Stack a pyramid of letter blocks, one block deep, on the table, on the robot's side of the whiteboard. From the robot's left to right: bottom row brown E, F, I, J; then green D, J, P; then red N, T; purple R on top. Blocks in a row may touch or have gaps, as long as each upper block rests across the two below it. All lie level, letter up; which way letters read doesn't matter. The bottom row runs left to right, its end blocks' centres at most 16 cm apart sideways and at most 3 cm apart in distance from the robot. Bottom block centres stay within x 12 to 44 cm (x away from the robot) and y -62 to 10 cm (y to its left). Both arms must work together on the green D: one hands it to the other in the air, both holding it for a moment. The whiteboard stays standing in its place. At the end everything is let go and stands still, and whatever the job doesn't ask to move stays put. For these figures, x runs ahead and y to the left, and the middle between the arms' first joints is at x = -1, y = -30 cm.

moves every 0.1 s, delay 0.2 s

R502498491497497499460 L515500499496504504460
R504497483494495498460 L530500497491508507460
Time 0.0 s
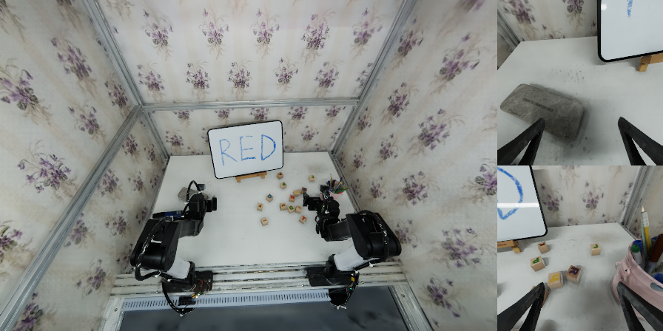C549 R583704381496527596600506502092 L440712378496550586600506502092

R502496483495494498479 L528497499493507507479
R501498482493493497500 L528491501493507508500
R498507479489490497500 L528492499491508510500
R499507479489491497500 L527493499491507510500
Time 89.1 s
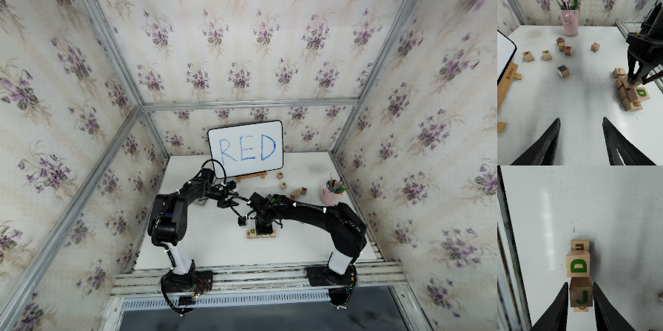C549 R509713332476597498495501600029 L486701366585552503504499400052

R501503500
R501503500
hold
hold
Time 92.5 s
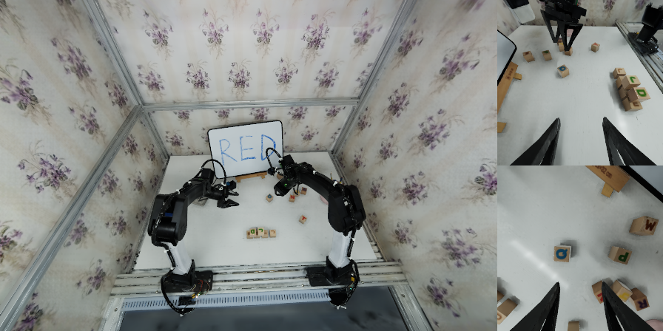C549 R540708387477595523570500572051 L486701366585552503504499400052

R515504534505513503500
R512503529505511502500
R510501525504509502500
R508502522504508502500
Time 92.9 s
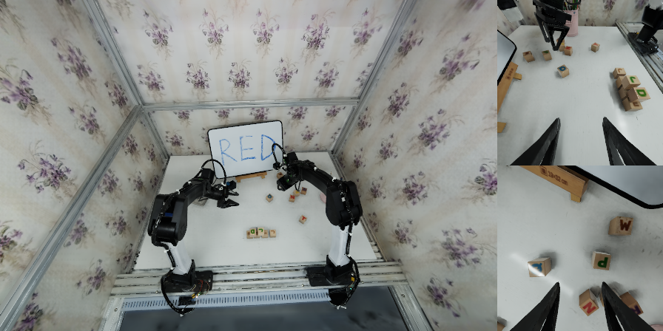C549 R544710396478594527579501561051 L486701366585552503504499400052

R507503518504507501500
R507504517504506501500
R506505515503506501500
R507507514503506501500
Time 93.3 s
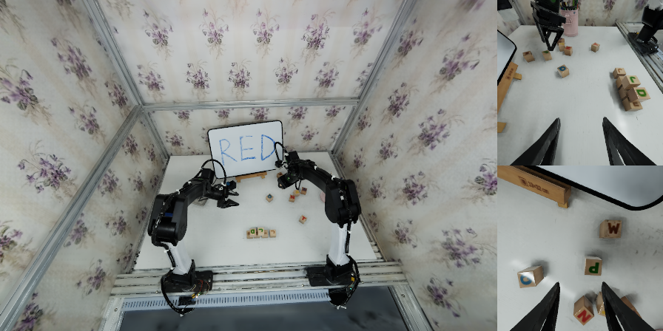C549 R546712400478593530582501557051 L486701366585552503504499400052

R508508514502506500500
R507508512502505500500
R507507509501504500500
R506504508501503499500
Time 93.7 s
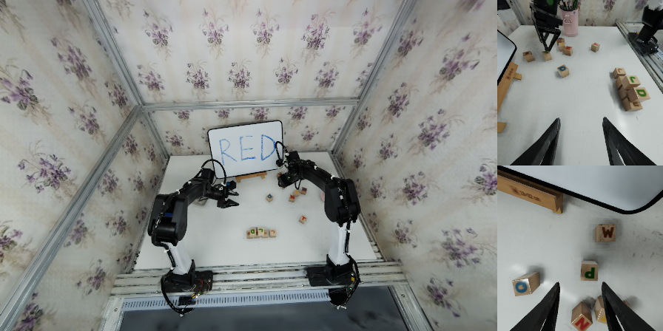C549 R547713402477592533585502553051 L486701366585552503504499400052

R505503507501503499500
R505503506
R505503506
R504501506
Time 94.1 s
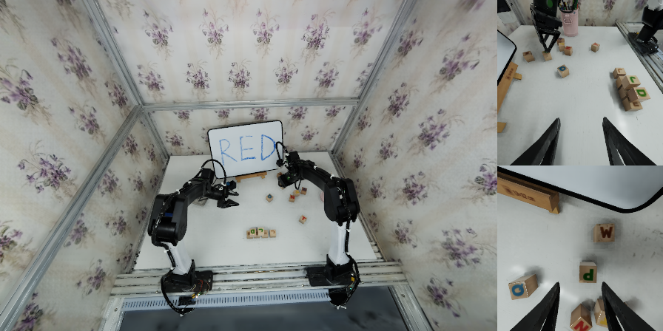C549 R547714403477592533585502552051 L486701366585552503504499400052

R503500505
R502498504
R500497503
R500497503
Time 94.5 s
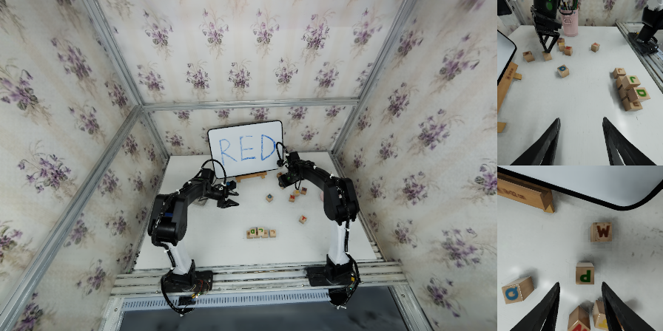C549 R548715403479592533586502551051 L486701366585552503504499400052

R500498501
hold
hold
hold
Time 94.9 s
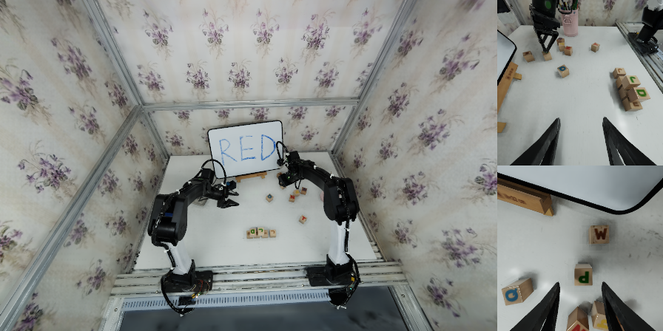C549 R548714404479592534586501550051 L486701366585552503504499400052

R501508501
R501515502500501500500
R502519503
R502520501
R502519498
R501517497
R501516496
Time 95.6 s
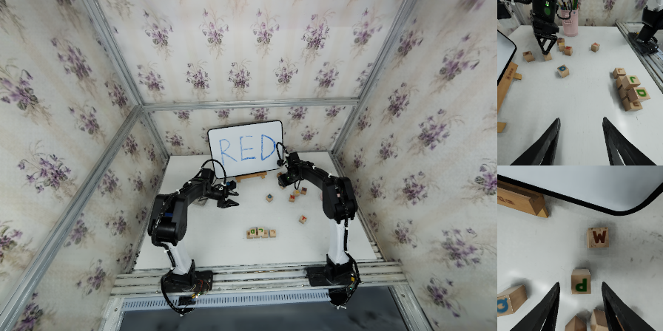C549 R548718406479591535587501550051 L486701366585552503504499400052

R500516496
R501517495
R501517495
R501514494
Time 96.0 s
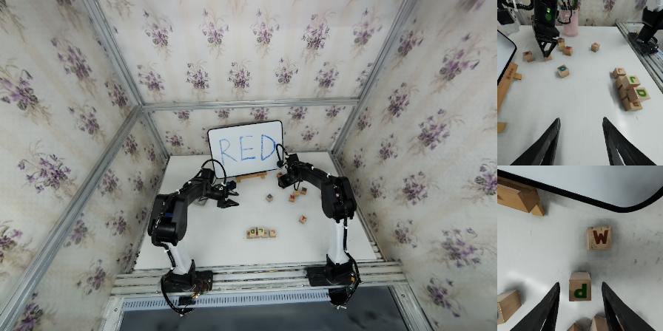C549 R548720407479591536587500550051 L486701366585552503504499400052

R501511495
R501508495
R501508495
R501508494
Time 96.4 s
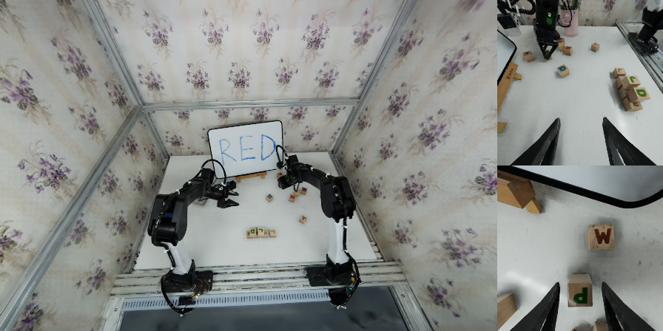C549 R548722407479591536587500550051 L486701366585552503504499400052

R501508494
R501507494
R501505496
R500502498
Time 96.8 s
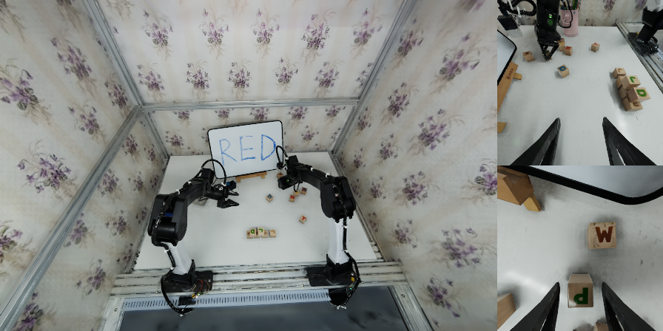C549 R549723406479591535587501550051 L486701366585552503504499400052

hold
hold
hold
R500500500500501500460
R500500500500501500460
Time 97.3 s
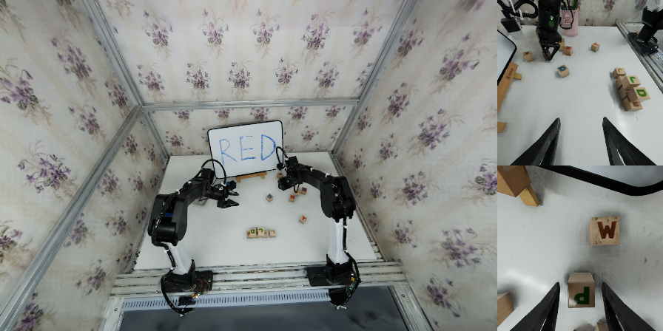C549 R549724405479592534587501550051 L486701366585552503504499400052

R500500500500501500467
R500500500500500500471
R499500500500500500471
R499500500500500500471
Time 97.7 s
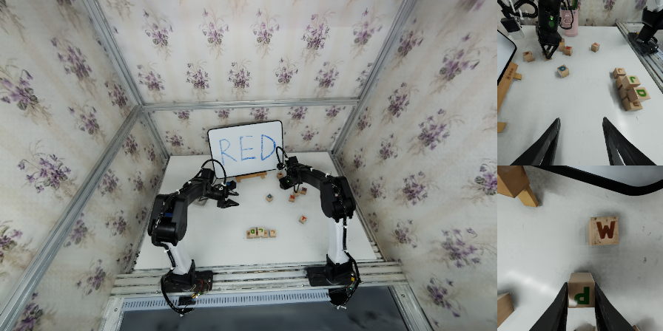C549 R549724405480592535587501549029 L486701366585552503504499400052

R499485497500499500490
R498470495500497500490
R493459480499490499490
R487449466499482498490
R483449458500478498490
R478458452500475499490
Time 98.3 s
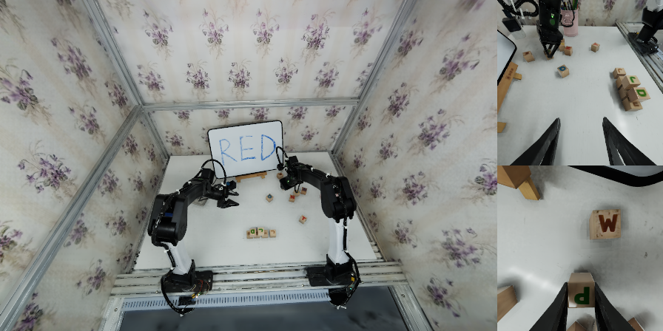C549 R549724404481593532587501549029 L486701366585552503504499400052

R479474452498477500490
R481485452497478500490
R482486452498478500490
R481483456499478501490
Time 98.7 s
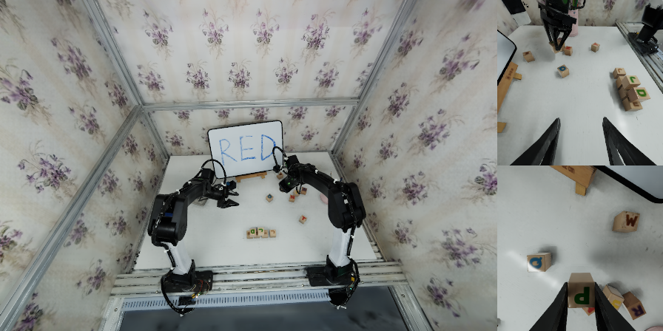C549 R544712391477594527574499567029 L486701366585552503504499400052

R480480456500478503490
R479480456501478503490
R482482456500479503490
R480483455500478504490
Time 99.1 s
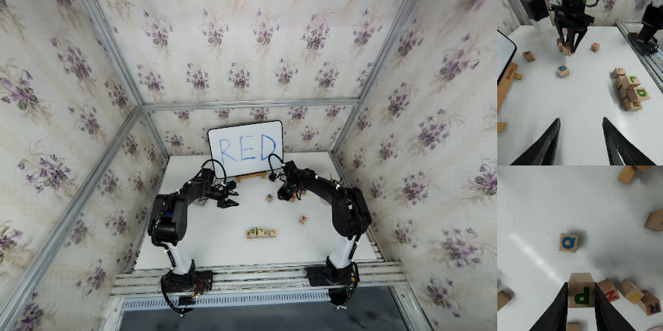C549 R540711378474595519560500580029 L486701366585552503504499400052

R480483455500478504490
R482484455500479504490
R481484454500479505490
R481485453500478505490
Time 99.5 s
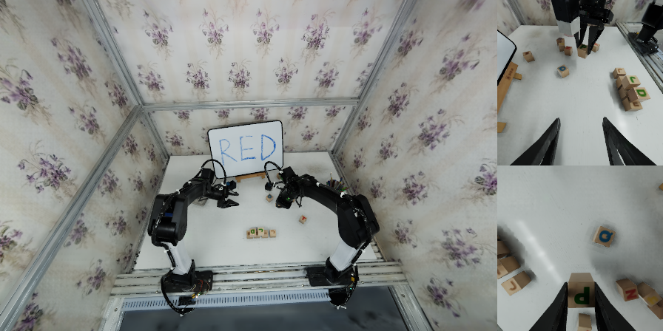C549 R535710365470595513544501590029 L486701366585552503504499400052

R483486455500479505490
R482487454500479505490
R481489453500479506490
R482491455500480506490
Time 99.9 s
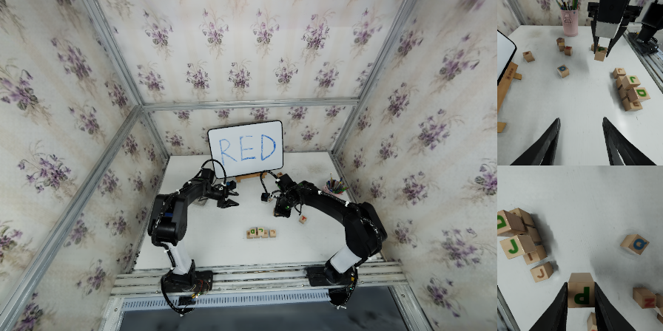C549 R530708352467594508526501597029 L486701366585552503504499400052

R483495461500482506490
R484497469500485506490
R485498476501487507490
R486496481501489507490
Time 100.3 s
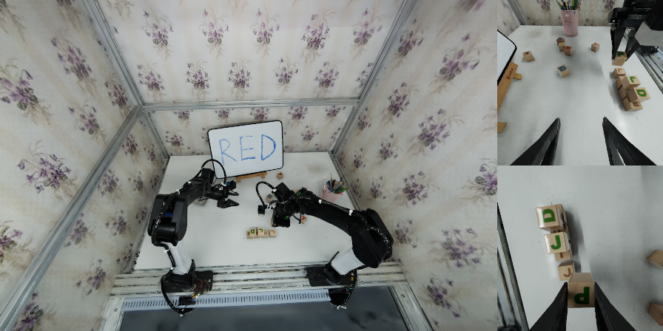C549 R526709339465594501508502600029 L486701366585552503504499400052

R488493486502491507490
R489493490502493507490
R490495492501495506490
R491497494501496505490
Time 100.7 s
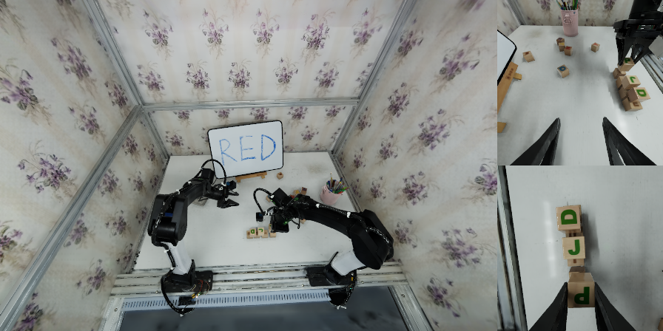C549 R524712335464593498500503600029 L486701366585552503504499400052

R491498495500496505490
R492500494500497504490
R493501494499497504490
R494500494499497503490
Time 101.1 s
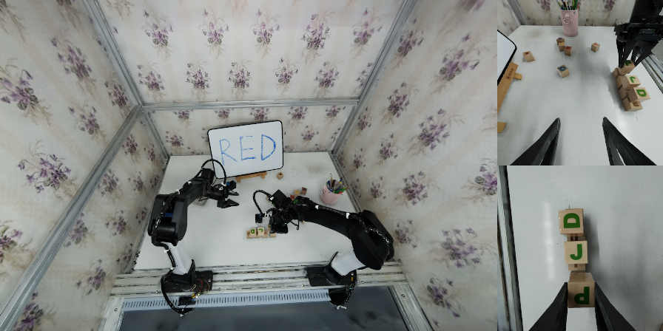C549 R523713334462592499498501600029 L486701366585552503504499400052

R494498495499498503490
R495497494498498503490
R496497494498498503490
R497497493498498502490
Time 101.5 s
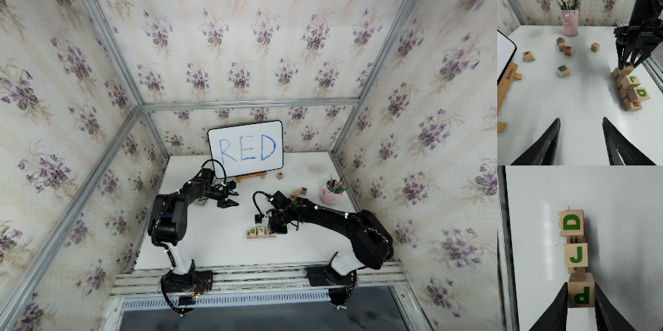C549 R522714334461592499498500600029 L486701366585552503504499400052

R497497493498498502490
R497497494498498502490
R498497495
R499497497
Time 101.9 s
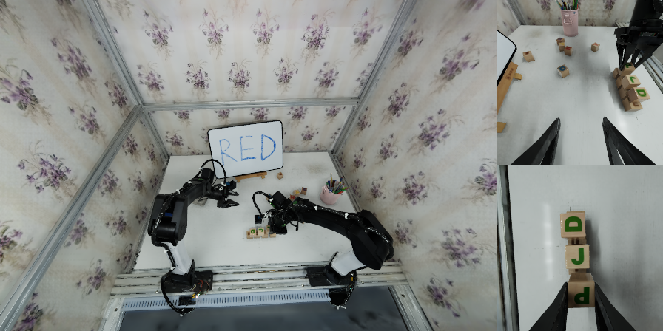C549 R521714334460592498497500600029 L486701366585552503504499400052

R500498498
R501498499
R501498499
R501498500
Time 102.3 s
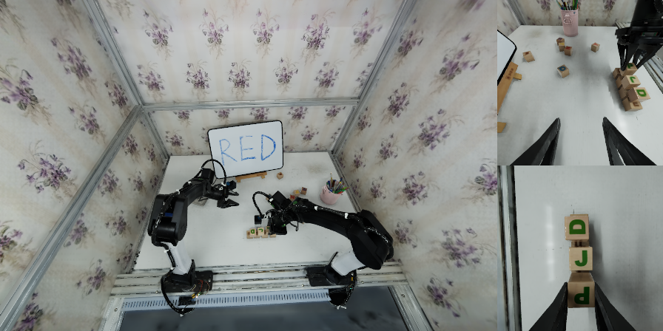C549 R521713333459591497496502600029 L486701366585552503504499400052

R500498500
R500498501
R500498501
hold
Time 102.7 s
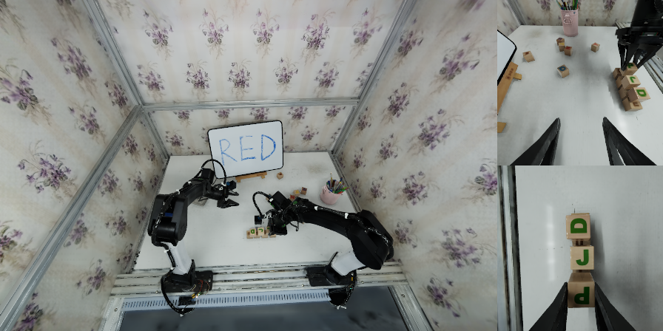C549 R521713333459591496496502600029 L486701366585552503504499400052

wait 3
R500503501
R500506501
R501509501
R500510502
R499508503
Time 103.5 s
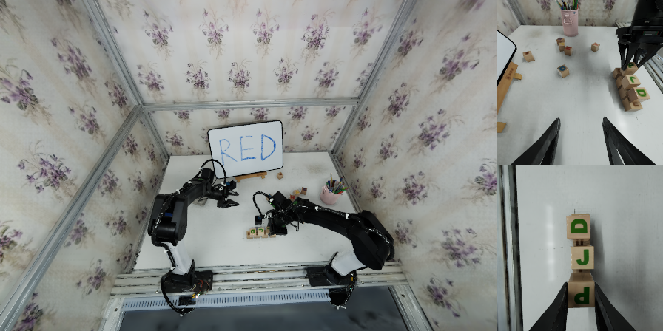C549 R521713332459591496496502600029 L486701366585552503504499400052

R498505503
R499505503
R500505502
R500505502
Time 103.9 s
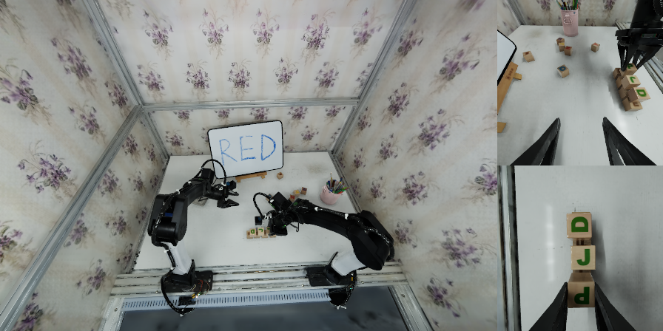C549 R521714332459591497496502600029 L486701366585552503504499400052

R500505501
R500504500
hold
hold
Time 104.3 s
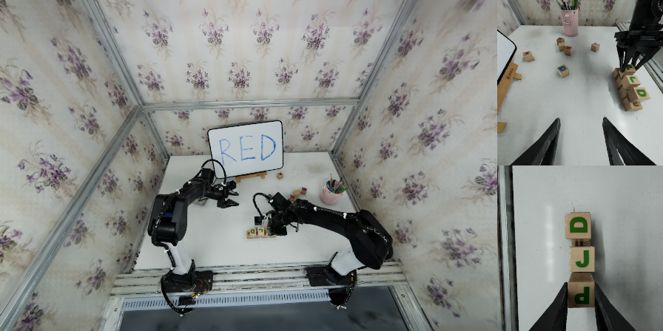C549 R521715333459591497496502600029 L486701366585552503504499400052

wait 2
R500500500500500500523 L515502503497495504500
R501500500500500500523 L529503505495489508500
R501500500500500500520 L526503505496490507500
R500486500 L530502508496486508500
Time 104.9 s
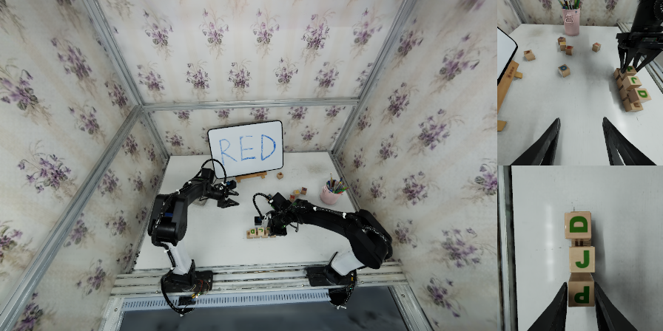C549 R521716333459591497496502600041 L488701367585553504506497400052

R500472499 L530503515496481510500
R500469500 L526503515497482509500
R510462503502505502500 L529502514498481509500
R522462502503509502500 L528500517498479508500
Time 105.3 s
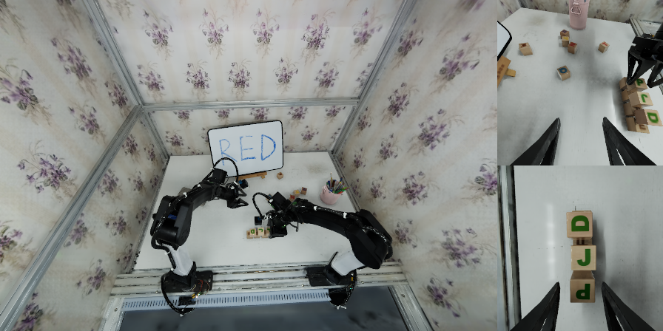C549 R521714332460591496496503600051 L498703366579561508516491402052

R530463501503512502500 L528499519499479508500
R537472502503515503500 L529497522501478507500
R544484502502517502500 L532496523502479506500
R549494501501518502500 L532501523501478506500
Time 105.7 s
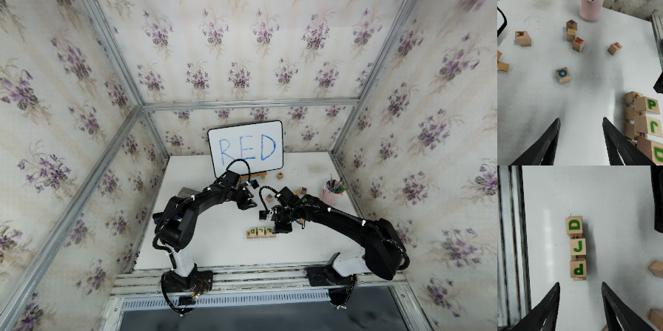C549 R526703334455590503502498600051 L508705367571569515531488406052

R535497499501512501500 L521504521500482505500
R533496500502511502500 L521505521501481505500
R535497501502512504500 L524503520501480505500
R543498501502514505500 L530502521502479505500
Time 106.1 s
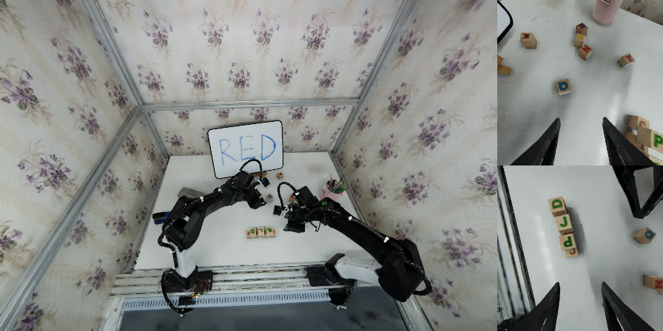C549 R539700336454588512520496598051 L518705369564573523545489411052

R544497501503513506500 L536503519502477505500
R541496500503511507500 L538506518501475505500
R531497498503508506500 L529507518501476505500
R528497496502506507500 L528507519502474505500
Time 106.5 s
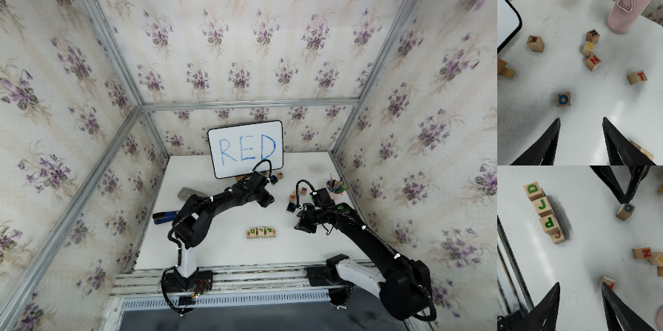C549 R554700338454586523538495592051 L528705372556576533559491420052

R529497496503506508500 L529508519503473505500
R523497496502505507500 L524506519504476504500
R523497496503504507500 L524508518504475503500
R523496497503504508500 L527510515504474503500
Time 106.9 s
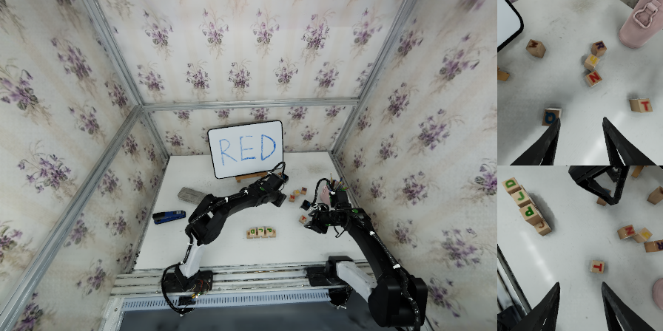C549 R566701340453582532551496586051 L540706375546577543573494432052

R521497497503504507500 L523508515505477503500
R519498497502503507500 L519511513505478503500
R515498496502501508500 L512512511504480503500
R517498497502503508500 L512511512505482502500
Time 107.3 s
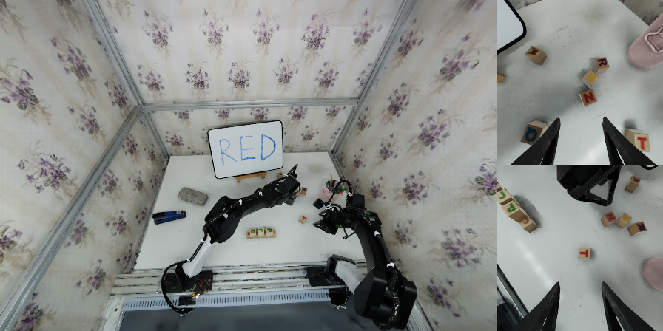C549 R576700341453579539560496580051 L551707377537577552584496446052

R513495498503502507500 L508510512505484502500
R508493499503500506500 L505512509505486503500
R506493500503500505500 L504512508505487503500
R506492501503500505500 L502512507505489502500
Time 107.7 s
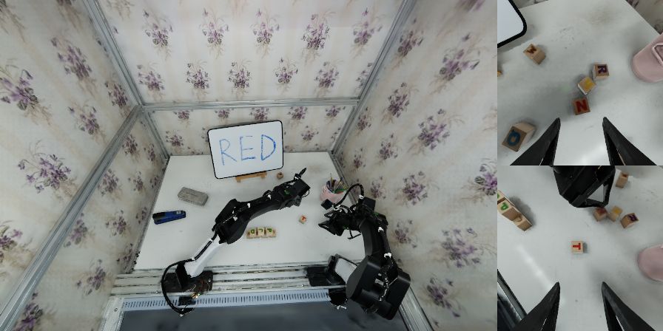C549 R583702341451576542565499576051 L557709379529576558591497458052

R506490501503501504500 L501512507505490502500
R506490502503501504500 L502512506505491502500
R505490501503501504500 L505510507505491502500
R505491501503501504500 L505510507505491502500
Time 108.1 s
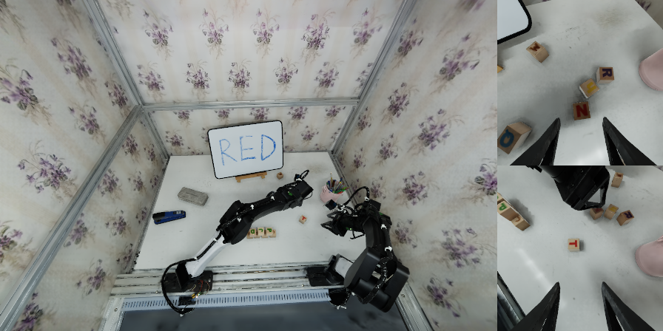C549 R586702341449574544566501575051 L558712380524575561594498465052

R502491501502501504500 L502509505505493502500
R499491501502500503500 L498508504504494502500
R498491501502499503500 L496507504504495503500
R498491501 L496507504503496503500
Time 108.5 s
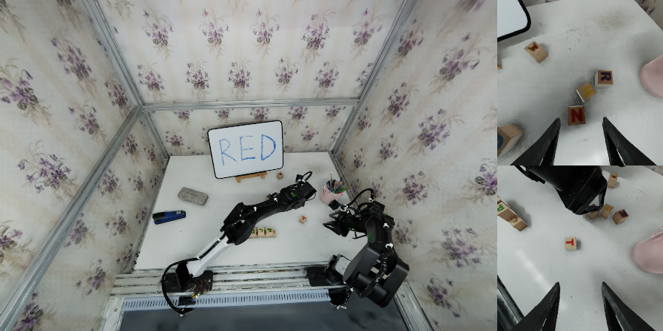C549 R589702341449572546567501574051 L560713381522574564595498469052

R498491500 L497507504503496503500
R498491500 L498506504504497502500
R498493500 L499505504503497502500
R498496500 L499503503502498501500
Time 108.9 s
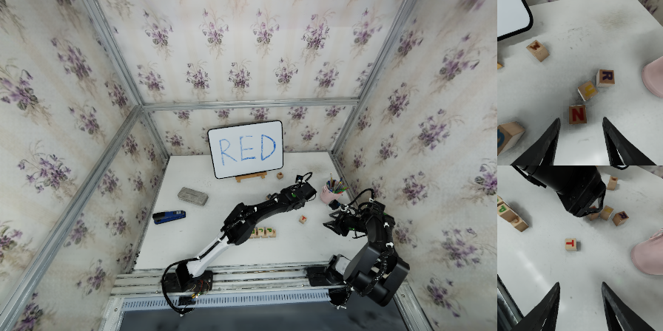C549 R588701342448572546567501574051 L560713381520574564596500471052

R499497500 L501502502
hold
L502498500
L502497500
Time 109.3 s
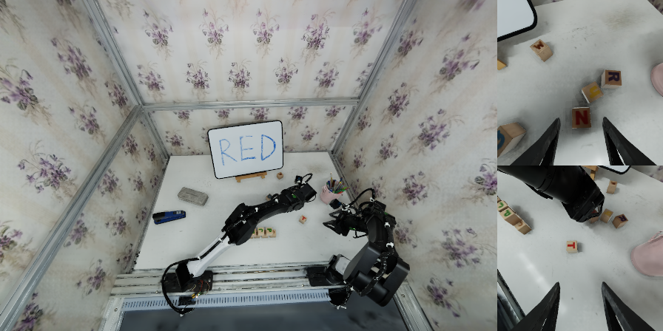C549 R588700341446570546567502575051 L559715382517573566596502473052

L501498500
L501498500
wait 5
L500508501
L500515501500499499500
L500521500
L498523499
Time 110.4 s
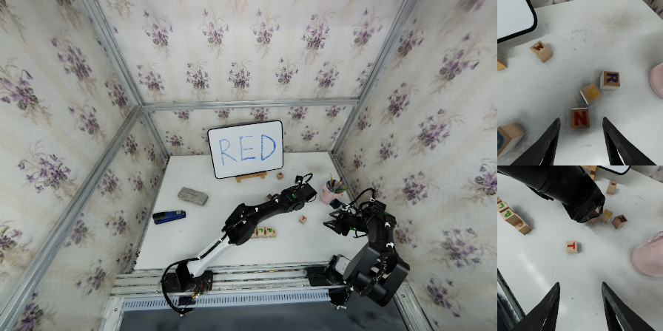C549 R588700342446570547567502575051 L560715382518572567596501473052

L497523500
L497523499
L497524498499499503500
L496525498499499503500
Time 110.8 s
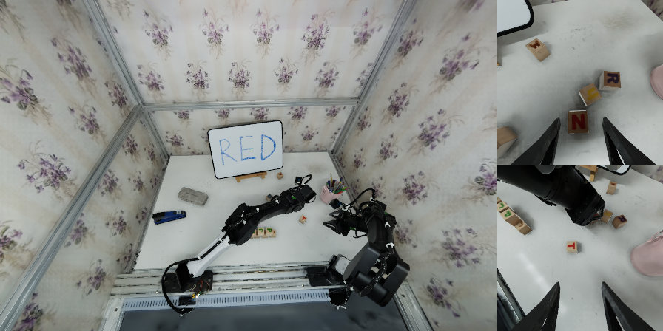C549 R588700342446570547567502575051 L560717382519571568596499474052

L495525498499499503500
L495523498499499503500
L495520499499499503500
L495517499499499503500
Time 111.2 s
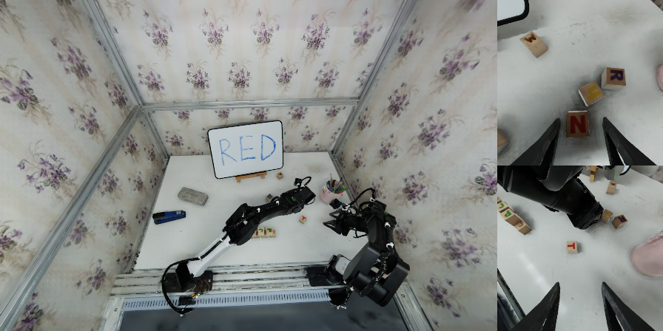C549 R588700342446570547567502575051 L560721382519571567597499474052

L494515499499499503500
L494513498499499503500
L494513498499499503500
L494513498499499503500
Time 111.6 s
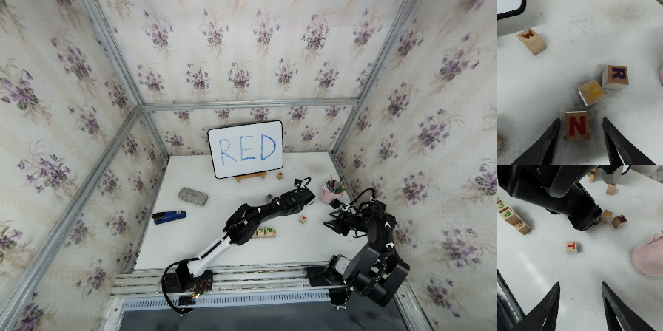C549 R588700342446570547567501575051 L561722382519571567597499474052

L495511498499500503500
L497508499
L498505500
L499502500
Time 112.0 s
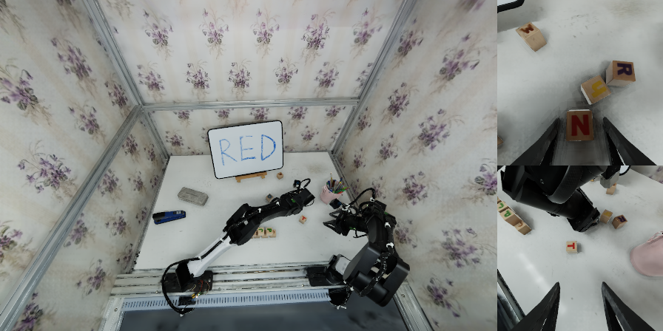C549 R588700342446570547567501575051 L559725382517572567597500475052

hold
hold
hold
hold
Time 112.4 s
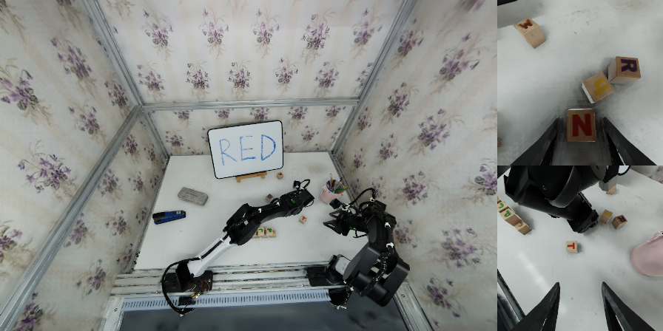C549 R588700342446570547567501575051 L559726382517573567597501475052

L500498500500500500460
L500499500500500500460
L500499500500500500468
L500499500500500500472
L500499500500500500472
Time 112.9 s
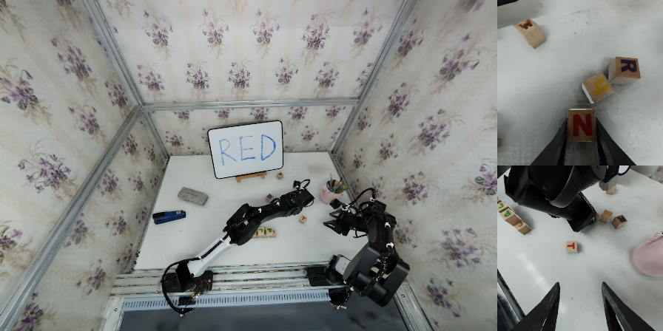C549 R588700342446570547567501575051 L559726382517573567597501475029

L500499500500500500472
L499484498500501501490
L497469497499503501490
L489459489497510503490
L481449481494518504490
L477446472493524502490
